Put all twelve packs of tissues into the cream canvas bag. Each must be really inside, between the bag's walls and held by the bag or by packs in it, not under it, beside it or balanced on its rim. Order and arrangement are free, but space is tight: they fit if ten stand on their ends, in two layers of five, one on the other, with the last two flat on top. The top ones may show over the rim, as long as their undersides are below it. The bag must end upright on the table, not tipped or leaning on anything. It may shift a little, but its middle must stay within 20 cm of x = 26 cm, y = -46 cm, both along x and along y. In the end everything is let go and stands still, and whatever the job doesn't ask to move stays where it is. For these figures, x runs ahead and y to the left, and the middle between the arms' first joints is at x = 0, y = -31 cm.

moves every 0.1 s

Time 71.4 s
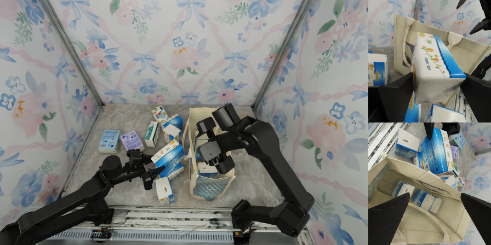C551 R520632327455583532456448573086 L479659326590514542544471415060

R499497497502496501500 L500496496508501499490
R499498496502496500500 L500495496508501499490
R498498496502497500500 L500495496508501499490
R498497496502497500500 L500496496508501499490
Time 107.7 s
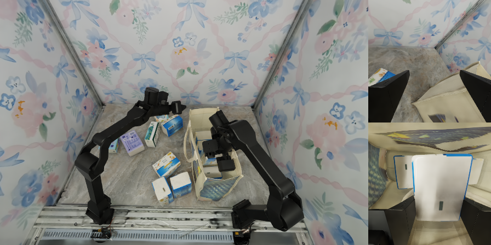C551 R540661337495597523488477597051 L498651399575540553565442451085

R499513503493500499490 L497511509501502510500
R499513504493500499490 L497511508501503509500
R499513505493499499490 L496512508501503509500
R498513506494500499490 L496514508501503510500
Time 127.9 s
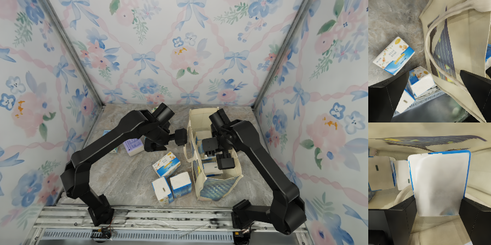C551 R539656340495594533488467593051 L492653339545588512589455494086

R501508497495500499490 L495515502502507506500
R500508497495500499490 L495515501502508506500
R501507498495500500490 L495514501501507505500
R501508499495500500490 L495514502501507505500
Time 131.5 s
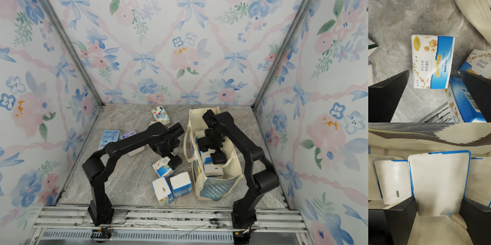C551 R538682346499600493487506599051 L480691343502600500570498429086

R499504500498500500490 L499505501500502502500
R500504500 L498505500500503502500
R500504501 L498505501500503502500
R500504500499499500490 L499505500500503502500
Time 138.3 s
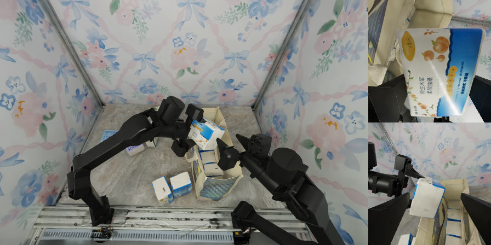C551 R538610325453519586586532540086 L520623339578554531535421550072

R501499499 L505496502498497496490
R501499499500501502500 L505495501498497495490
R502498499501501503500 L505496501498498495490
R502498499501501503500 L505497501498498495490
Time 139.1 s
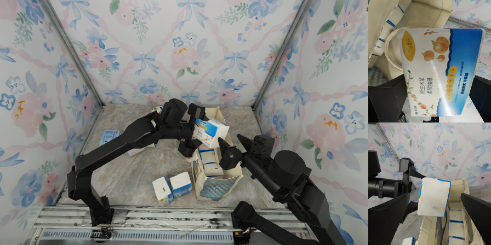C551 R539609324453515587585536539086 L525622339582547534523420556072

R502499500 L503497500499499497490
R501499499500501501500 L502496501499498497490
R500499499500501502500 L503496501499498496490
L503496501498498496490
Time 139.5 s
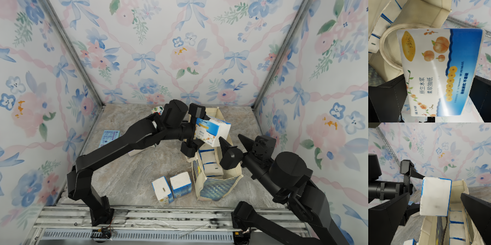C551 R539609324454513588584538538086 L526622340583544535518421558072

R501500500 L504496501498498496490
R502500500500500502500 L504495501499498496490
R501499499 L504496501499498495490
L503497501499498496490
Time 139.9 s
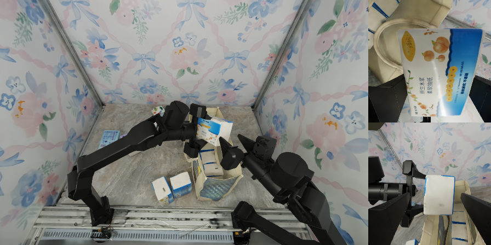C551 R539608324453512587583540539086 L528621340584541536513421560072

L501498501
L499496501
L499497500
L499497499
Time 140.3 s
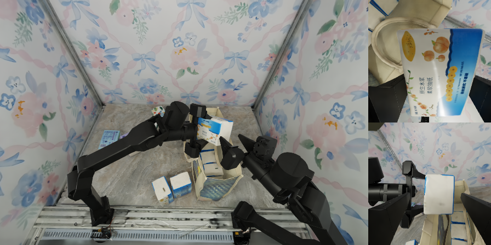C551 R540608324454512588583540538086 L529621340584540536511421561072

L499498500
L499498500
L500498500
hold
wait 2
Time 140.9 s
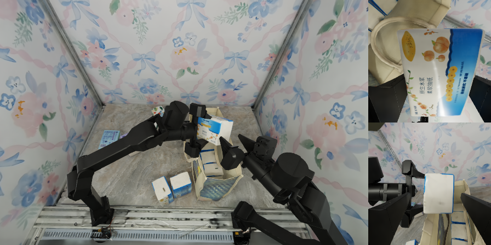C551 R540608324454512588583540539086 L529620340584540537511421561072

hold
R500501506
R500502510
R498503512
R498503511500500500500
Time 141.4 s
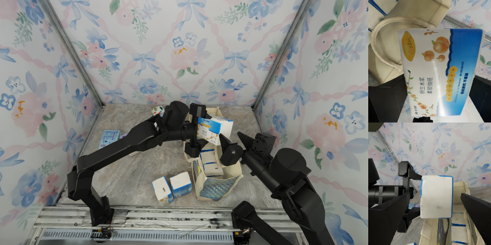C551 R540609327454512588583541538086 L529620340584540537511421561072

R498504510
R499503506
R498502506
R497501506
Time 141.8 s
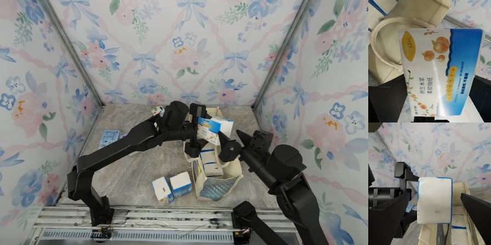C551 R539609330454512588583541538086 L529620340584540537511421561072

R496501506
R496502506
R498502506
R498501505
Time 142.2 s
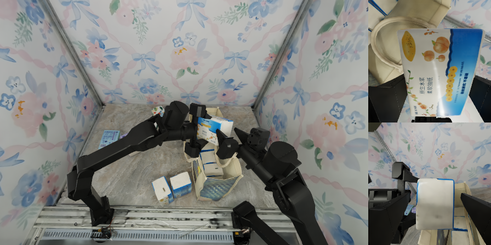C551 R538610332454512588583541538086 L529620340584540537511421561072

R498501504
R497501504
R498502505
R498501505
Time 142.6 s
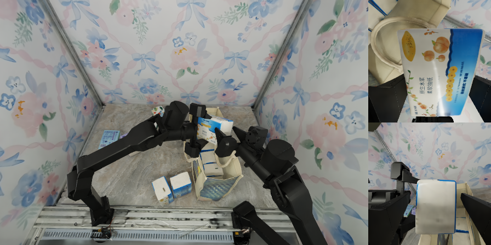C551 R537610334454512588583541538086 L529620340584540537511421561072

R498501505501500500500
R497501505
R497502505
R498502505
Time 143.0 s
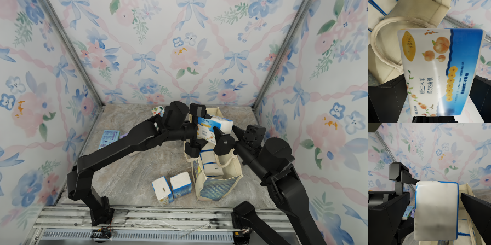C551 R536610336454511588583541538086 L529620340584540537511421561072

R498501504
R498502503500500499460
R499501501500500499460
R500502501499500500460
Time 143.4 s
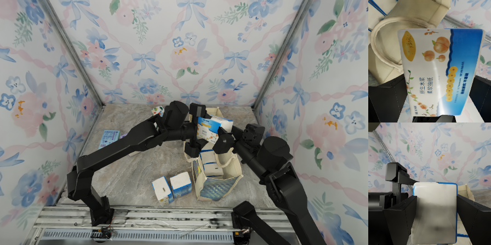C551 R536610337455511589583540538052 L529620340584540537511421561072

R499500500500500500460
R499501500500500500460
R499501500500500500460
R499501500500499500460
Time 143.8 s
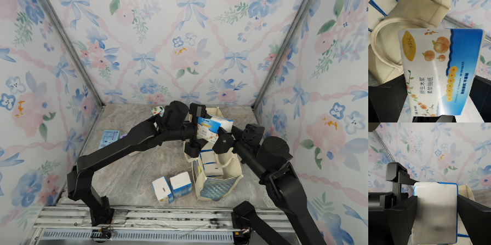C551 R536610337455511589583540538051 L528620340584540537511421560072

hold
hold
hold
hold
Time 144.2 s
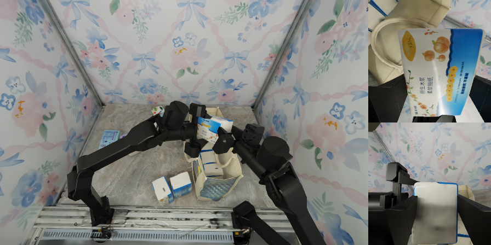C551 R536610337455511589583540538051 L528620340584540537511421561072

hold
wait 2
L500500500500500500515
L500500500500500500515
L500500500500500500514
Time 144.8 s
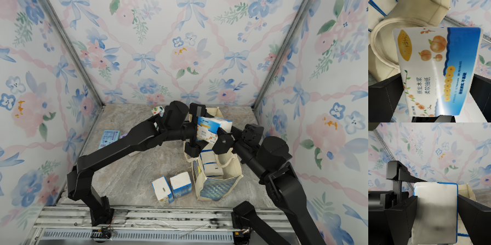C551 R536611337454511588583540539051 L528620340584540537511421561087

hold
R501498500
hold
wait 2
L495498498
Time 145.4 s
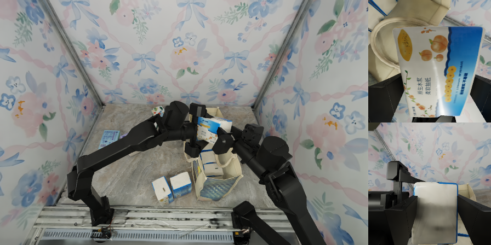C551 R536611337454511588583540539051 L528620340584540537511421561085

L490496495
L487493494
L488494494
R501507498494501496490 L488494494
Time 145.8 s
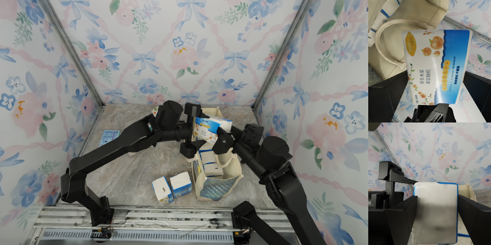C551 R536611336454512588583540538051 L524618338584540537511421561086

R500512495488501492490 L487495494
R500511495490501492490 L490496496
R500510495491501493490 L490497498
R499512496490500492490 L487499498500500502500
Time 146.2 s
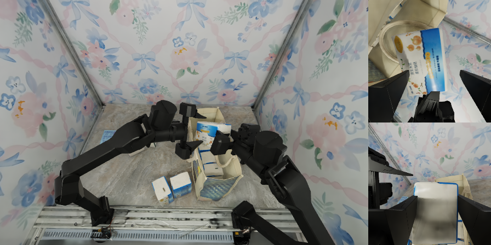C551 R536615335458530585588536531051 L519616337584540537511421561086

R499513495489500492490 L486499497501501503500
R500514495489500492490 L486500499502501504500
R500515494489500492490 L486502500502502504500
R500513495490501493490 L487502502502501504500
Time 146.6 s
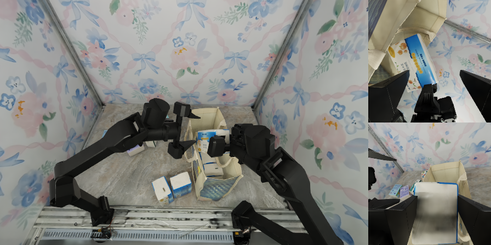C551 R535622333462548579592529526051 L514617337583543536516421559086

R499512495490500493490 L487504503503502505500
R499513495490500493490 L487505504503502505500
R500514494491500493490 L486506505503502506500
R500510496494500496490 L492505503502501504500
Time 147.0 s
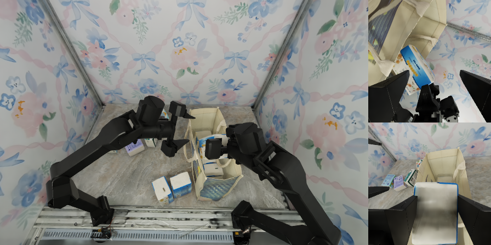C551 R535626331468561572595524522051 L509618338580548536523420555086

R500509497494500496490 L492504504502501504500
R500512496492500495490 L490506505503502505500
R499515494491499494490 L488507506503502506500
R500509496495500497490 L493505503502502504500
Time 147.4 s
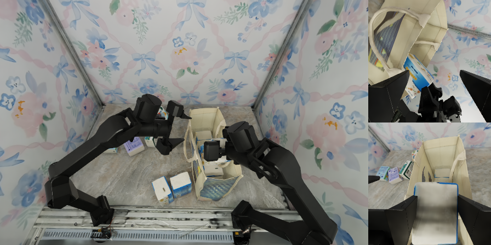C551 R535631330472570566596519520051 L505621340578552536530420552086

R500509497495500497490 L494505504502502504500
R500513496493500496490 L492507506503502505500
R500515495492500495490 L489509508504502506500
R500513495493500496490 L491508506503502506500
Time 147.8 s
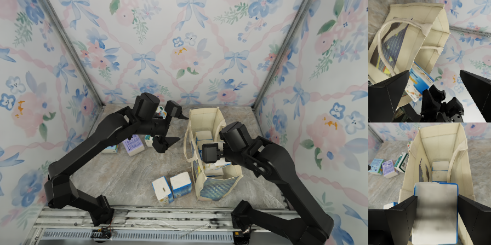C551 R535635328476576561597516518051 L502623342576555535535420548086

R500513495494500496490 L491508506503502505500
R500514495494500496490 L491508508503502506500
R500515495493500496490 L491511508503502506500
R500514495494500496490 L492508507503502505500
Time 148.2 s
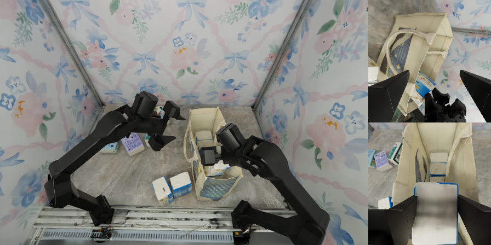C551 R536641326481582553598512516051 L498627345572560535544421543086

R500513496494500496490 L492509507502502505500
R500513496494500496490 L492507507502502505500
R500512496495500497490 L493508506502502505500
R500511496496500497490 L494507506502502505500
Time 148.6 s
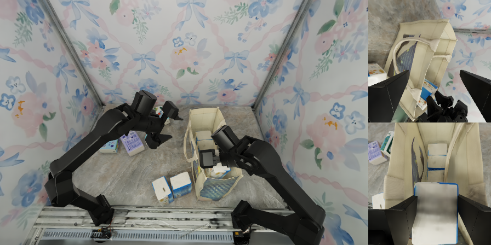C551 R536645325485587548598508516051 L495629348569563535550423540086

R500510496496500498490 L495507506502502504500
R500509497496500498490 L496506505502502503500
R499507498497500498490 L497505503501501503500
R499506497497500498490 L497504503
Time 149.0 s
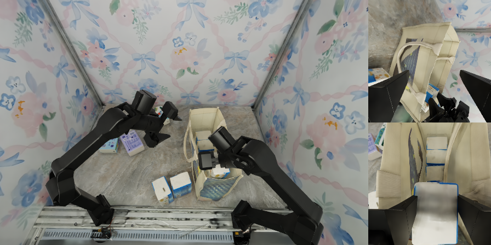C551 R536648324488589544599506515051 L493631349567565535554424537086

R500506497497500499490 L496504503501501502500
R500507498497500499490 L497504503501501503500
R500506498498500499490 L498503503
R500506498498500499490 L497503503501501502500
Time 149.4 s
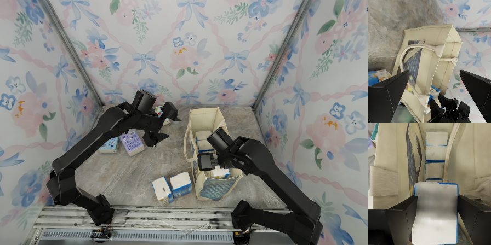C551 R536650323489590541599505515051 L492633350566567534557426536086

R500506497498500498490 L497504503
R500505498498500498490 L497503503501501502500
R500505498 L498504503
R500505498498500499490 L498504503501501502500
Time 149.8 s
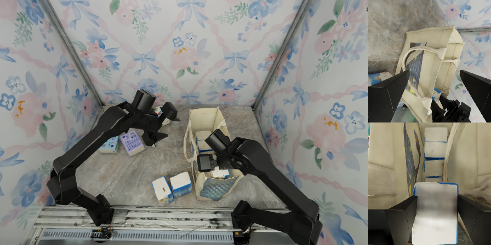C551 R536652322491592539599503514051 L491634352565568534559427534086

R500506498497500499490 L497504503
R500505498497500499490 L497504502501501502500
R500505498 L497503503
R500505498498500499490 L498503503501501502500
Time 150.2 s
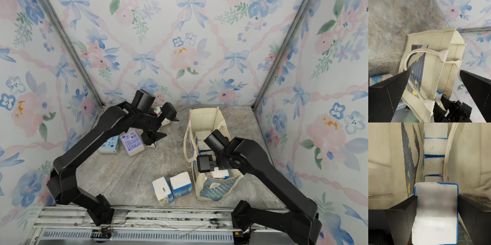C551 R536654322493593537599502514051 L490635353564569535561427532086

R500505498 L498503502
R499502498
R500502499
hold
